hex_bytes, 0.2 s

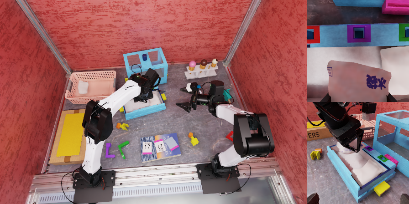R 127 721 475, -93 22 30, 31 -1 95, 88. L -83 781 518, -12 92 37, 96 1 28, 51. Camera 887, -2 85 53, 100 2 0

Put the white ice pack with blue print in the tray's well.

8008008008008008000007CC82382A80C81C7EC7D2
